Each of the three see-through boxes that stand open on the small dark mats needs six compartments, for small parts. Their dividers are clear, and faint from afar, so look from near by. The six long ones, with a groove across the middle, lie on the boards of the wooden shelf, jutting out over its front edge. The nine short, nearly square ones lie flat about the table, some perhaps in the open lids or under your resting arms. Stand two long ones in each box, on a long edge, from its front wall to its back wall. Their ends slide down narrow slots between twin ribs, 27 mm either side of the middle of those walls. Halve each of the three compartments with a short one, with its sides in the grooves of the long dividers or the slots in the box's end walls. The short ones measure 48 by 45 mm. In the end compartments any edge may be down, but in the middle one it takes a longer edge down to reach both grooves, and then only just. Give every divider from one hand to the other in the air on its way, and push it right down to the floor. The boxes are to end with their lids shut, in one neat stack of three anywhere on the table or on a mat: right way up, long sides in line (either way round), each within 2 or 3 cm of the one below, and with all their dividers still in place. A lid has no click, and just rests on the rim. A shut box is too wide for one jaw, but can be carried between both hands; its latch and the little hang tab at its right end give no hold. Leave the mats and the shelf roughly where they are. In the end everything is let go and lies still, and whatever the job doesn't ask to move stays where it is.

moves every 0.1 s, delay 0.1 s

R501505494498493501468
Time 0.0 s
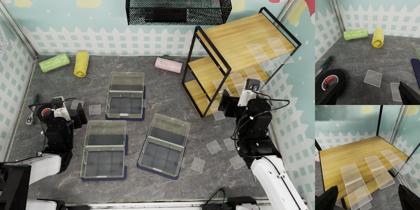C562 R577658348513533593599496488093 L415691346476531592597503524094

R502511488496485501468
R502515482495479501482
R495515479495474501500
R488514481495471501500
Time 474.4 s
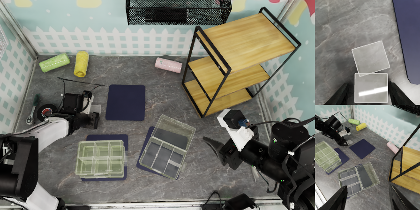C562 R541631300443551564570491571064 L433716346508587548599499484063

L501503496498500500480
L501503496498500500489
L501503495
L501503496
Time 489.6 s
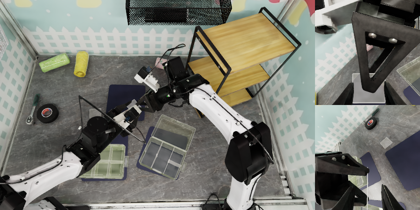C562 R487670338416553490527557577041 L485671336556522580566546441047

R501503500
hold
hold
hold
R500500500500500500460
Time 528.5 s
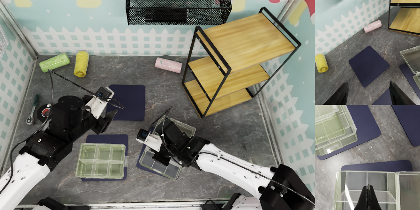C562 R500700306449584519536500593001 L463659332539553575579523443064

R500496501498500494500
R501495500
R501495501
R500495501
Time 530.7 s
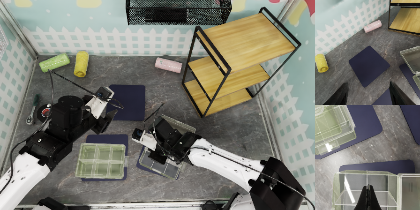C562 R500702306456588517536500593001 L463659332539553575579523443064

R501506499
R501505499
R501503499
hold
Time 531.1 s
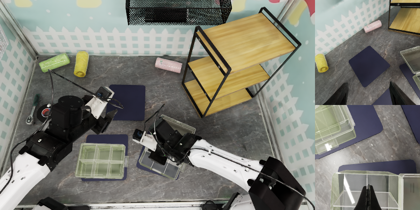C562 R500703306455588517536500593001 L463659332539553575579523443064

hold
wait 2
R501504500
R502508500
R502510500
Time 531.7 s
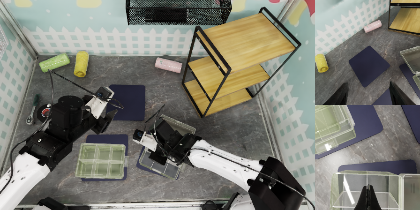C562 R500704306455588518536500593001 L463659332539553575579523443064

R502511501
R501509501
R501509501
R501509501
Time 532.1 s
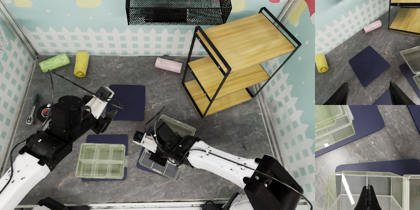C562 R500707306455588517536500593001 L463659332539553575579523443064

R501506501
R500504500
R500503500
R501503499
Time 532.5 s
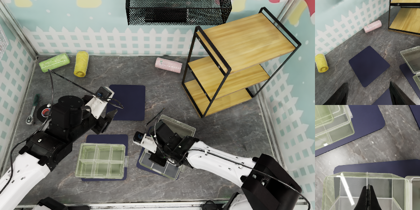C562 R500708306455587518536500593001 L463659332539553575579523443064

R502503500
R502503500
R501503499
R501503499
R501502499
R501502499
R501502499
R501502499
R501502499
R501502499
R501501500500500500528 L494496498494499495500
R500500500500500500528 L489493495488498489500
R500499500500500500519 L484490492482498484500
R499494501 L485493488478499482500
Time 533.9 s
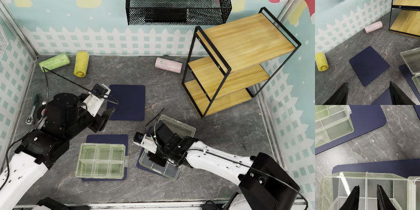C562 R500709306455588517536500593027 L460656333540553575581517444064

R499485501 L488498483475500481500
R499476501 L490502481472501481500
R502462496502500503500 L492506481472502481500
R505449491503500505500 L493508481472502482500
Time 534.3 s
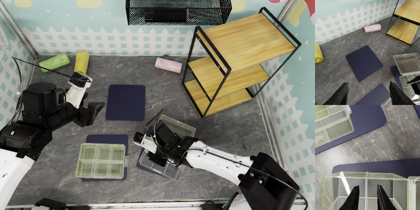C562 R500709306456588516536500593028 L453650332546556569585494447064

R504446492504501507500 L497510481476502484500
R508455483506501512500 L497507482477502484500
R513469474506502516500 L496504483477502484500
R516478471506502516500 L495503486479501485500
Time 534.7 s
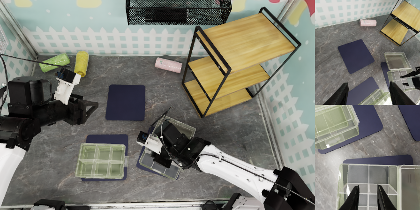C562 R506699301451585520536499593028 L449649329555560558583471452064

R512478471506502518500 L496502485479502484500
R505474477508502520500 L498503483480502485500
R504475478508503520500 L498502484481502485500
R501476484506503518500 L500503485483502487500
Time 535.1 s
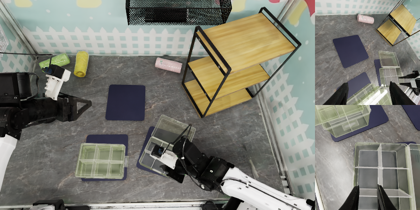C562 R513698291443579524537499593028 L446647328560561552580458457064

R498482490505503515500 L501503486484502488500
R497487495504503513500 L501503487485502489500
R497491496504502511500 L500502489487502490500
R496489498504502511500 L500502490488502490500
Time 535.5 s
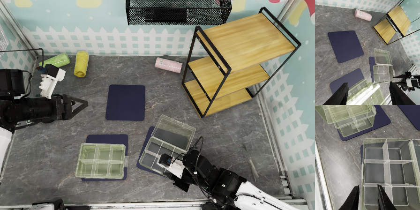C562 R515699286436573526538500593028 L444646326564560547576447463064

R494486499505502511500 L501502490489502491500
R494485499505502511500 L502502490489502491500
R494486499505502510500 L502502491490502492500
R495487501505502510500 L501502491490502492500
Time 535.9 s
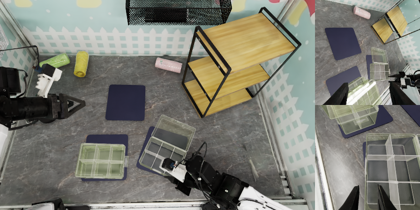C562 R516701284434570526538501593028 L443645325567560544574442466064

R495486502504502509500 L502503492491502493500
R494483504504503508500 L503503492492502493500
R493481505504503508500 L504503493494502494500
R493481505504502507500 L503503494494502495500
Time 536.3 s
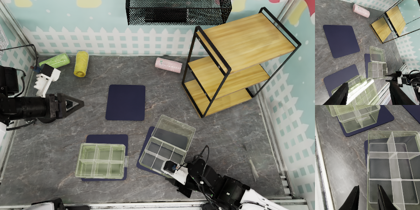C562 R517702283432568527538501593028 L443645324569559542572439468064

R493482505504502507500 L503503495495501495500
R493482505503502507500 L503503495495501495500
R494484505503502506500 L503503496495501496500
R496488504502501504500 L502504496496501497500
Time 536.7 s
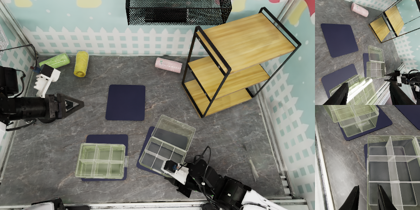C562 R516700283430566528539501592028 L443645324570558541571437468064

R497492503 L501503498497501498500
R497494502
R498495502
R498495501
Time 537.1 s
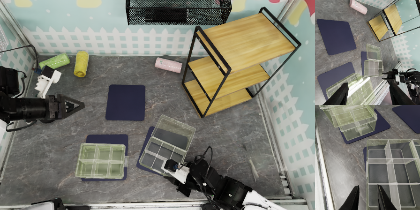C562 R516699284429564530539501592028 L444646323572558538569434470064

R498496501
R499498501
hold
hold
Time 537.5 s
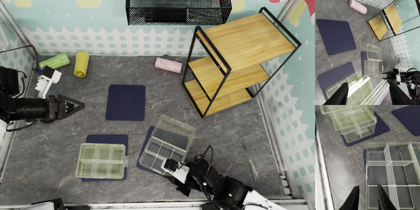C562 R515698284428563530539501592028 L444646323572558538569434470064

hold
R500508499
R500514499501500501500
R500518498
R502522496
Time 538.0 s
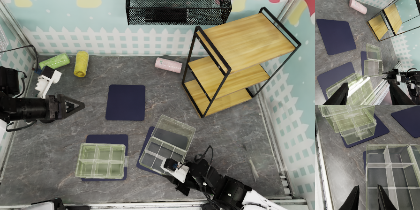C562 R514698285427561531539500592028 L444646323572558538569434470064

R503519496
R502515497
R502515497
R503516497
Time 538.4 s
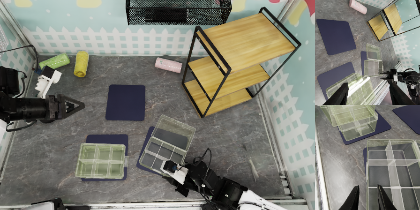C562 R514702284427561531539500592028 L444646323572558538569434470064

R504518497
R504517497
R504514497
R504510497
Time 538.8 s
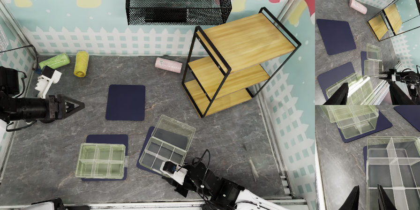C562 R514705284427561531539500592028 L444646323572558538569434470064

R504508497
R505509496
R505510496
R505509496
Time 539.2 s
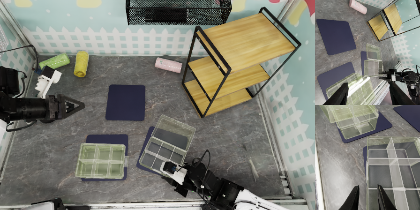C562 R514705284427561531539500592028 L444646323572558538569434470064

R503505498
R501502499
hold
hold
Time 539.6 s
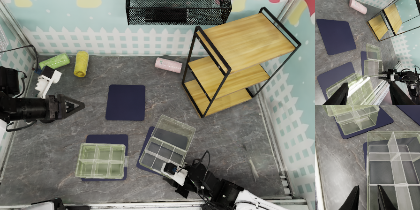C562 R515707284428562530539501592028 L444646323572558538569434470064

R500500499500500500473
R500500500500500500473
R500501500500500500489
hold
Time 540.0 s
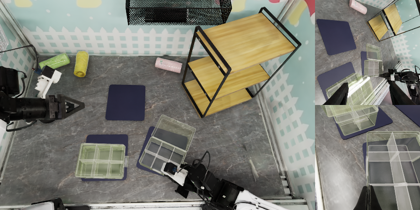C562 R515707284428562531540500592002 L444646323572558538569434470064

hold
hold
hold
hold
hold
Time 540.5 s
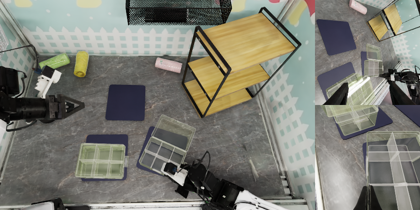C562 R515707284428562531540500592002 L444646323572558538569434470064

hold
R500495499
R500490500
R500481500
R499472501
R497460502
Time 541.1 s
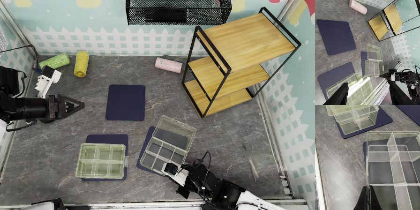C562 R516706283429563530540501592002 L444646323572558538569434470064

R495450503
R495443503502500503500
R497441502502500503500
R498439501
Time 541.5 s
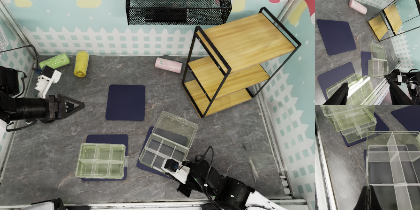C562 R515694284429563530540501592002 L444646323572558538569434470064

R499437501
R500436500
R500436500
R489445498501497501500
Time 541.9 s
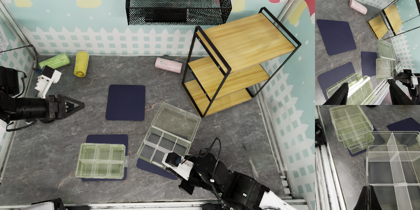C562 R514677284428562531540501592002 L443646323572558538569434470064

R478452497500494500500
R465467496501491501500
R459479498502491502500
R462486498502491504500
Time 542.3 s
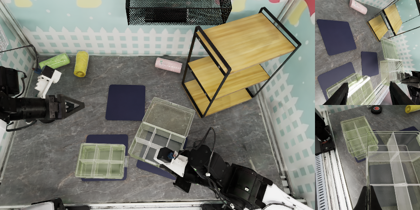C562 R507667283429566524534502594002 L443646323572558538569434470064

R458481500504491507500
R451471502506490510500
R451468502507490512500
R449470501506489512499
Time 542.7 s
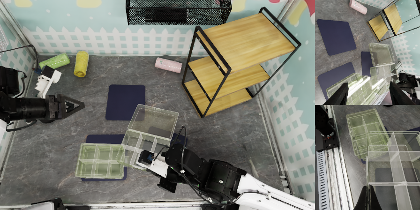C562 R495672281430570515524504597002 L443646323572558538569434470064

R449472501506489511499
R456471502506490511500
R455473500506489510500
R455474499505489510499
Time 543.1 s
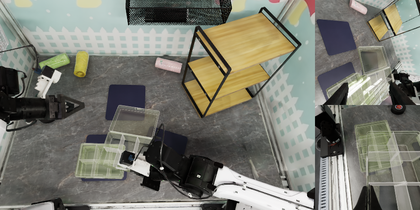C562 R485672281428569510518504598002 L443646323572558538569434470064

R450474498505488510500
R451476498505487510500
R458480497505488509499
R464483497504490509500
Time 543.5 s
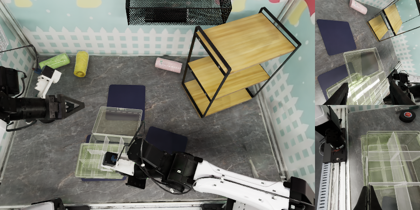C562 R473673280427568504509504600002 L443646323572558538569434470064

R474483497504492508500
R481488498503494508500
R487491498503495507500
R489493498503496506500
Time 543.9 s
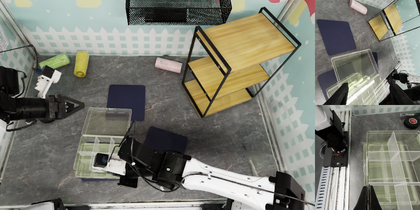C562 R468674280425566501504503600002 L443646323572558538569434470064

R491496498503496506500
R492498498503497505500
R493498498502497504500
R493499498502497504500
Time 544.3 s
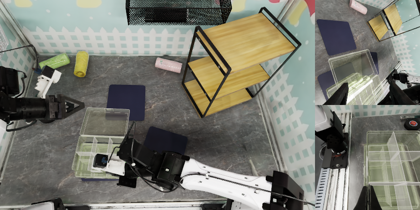C562 R467675280423564501503502600002 L443646323572558538569434470064

R494502498502497503500
R495501498502497503500
R496502497501497502500
R497503497
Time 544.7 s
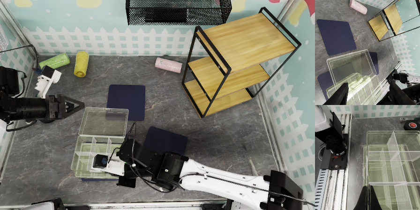C562 R466675280422563501502501600002 L443646323572558538569434470064

R497502497
R497502497
R497502497
R498501497
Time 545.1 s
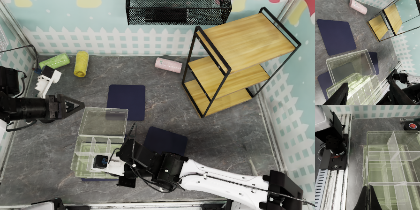C562 R466676280422562501502501600002 L443646323572558538569434470064

R498501497
R498501497
R498501497
R498501497
R499501497
R500501498
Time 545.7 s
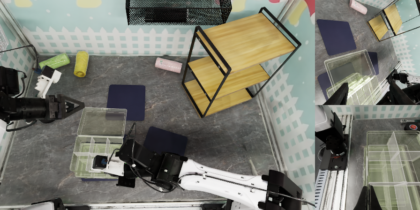C562 R465676280421562500501500600002 L443646323572558538569434470064

R500501498
R500501498
R500501498
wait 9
L504515499498496496485
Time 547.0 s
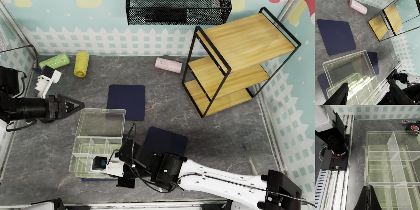C562 R465676279421562499500500600002 L443646323572558538569434470064

L507529498495493492485
L509533496495492490492
L503529501495490487500
L497525508497489485500
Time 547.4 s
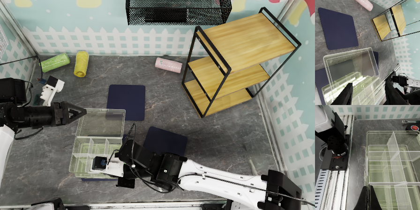C562 R465676279421562499499500600002 L444657322572557539567429480050

L498515507499492487500
L489516510499493487500
L484512512500494488500
L480517511498494487500
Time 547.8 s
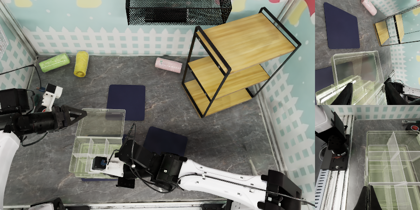C562 R465676279421562499499500600002 L441664324573551545561421490050

L489516506497497490500
L499516501499500492500
L505514499501501495500
L506517498500501495500
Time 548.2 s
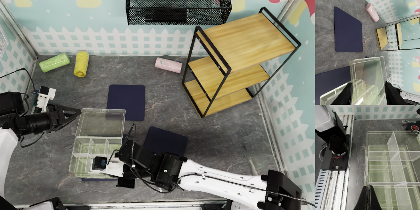C562 R465676279421562499499500600002 L436670327574547547556417495050

L505516498500501496500
L505513499500501496500
L505512499500501496500
L505511498500501496500
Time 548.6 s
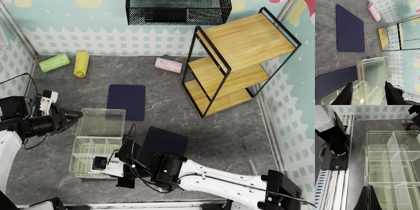C562 R465676279421562499499500600002 L436675327574546548555417495050

L505511498500501496500
L506511497499501497500
L506509497499501497500
L505506497499502497500
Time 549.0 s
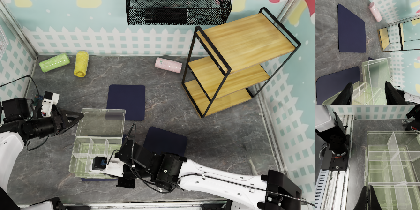C562 R465676279421562499499500600002 L436677327574546549555416495050

L505505497499502497500
L505504496499502497500
L506502496500502497500
L506501496500502497500
